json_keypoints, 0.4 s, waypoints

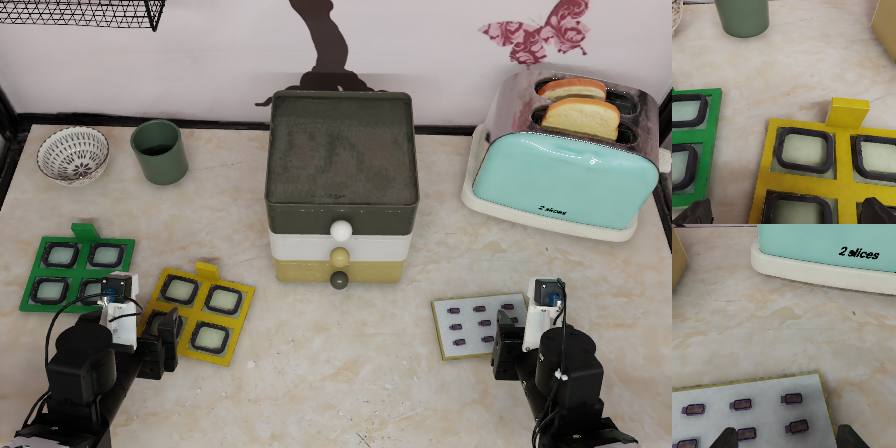R 355 -266 78, 88 0 -47, -1 -100 -1, 52. L 356 252 76, 88 -9 -46, -10 -99 -1, 73. Camera 5 0 867, 54 -1 -84, 1 -100 2
{"right": {"points": [249.4, -265.3, 134.8, 355.5, -229.7, 78.4, 354.8, -301.8, 77.7]}, "left": {"points": [250.5, 262.2, 131.1, 351.7, 205.2, 75.5, 361.2, 297.9, 76.0]}}

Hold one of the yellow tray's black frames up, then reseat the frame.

{"right": {"points": [225.9, -243.1, 136.1, 324.1, -210.1, 69.5, 327.1, -265.4, 69.5]}, "left": {"points": [229.2, 230.5, 132.6, 323.6, 171.7, 70.9, 337.9, 254.7, 71.2]}}
